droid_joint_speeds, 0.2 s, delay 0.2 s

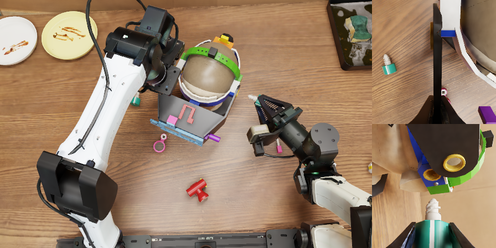R joints 3 79 13 57 -30 -82, 340 -145 160, 83 55 -12, 21 -12 97, 27. L joints -20 109 107 -75 1 4, 383 99 196, 20 -11 -97, -45 -89 0, 5. Camera 36 34 888, 33 1 -94, -3 -100 -3

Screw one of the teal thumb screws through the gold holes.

[0.00, 0.00, 0.00, 0.00, 0.00, 0.00, 1.00, 0.00, 0.05, 0.00, 0.03, 0.00, 0.00, 1.00]
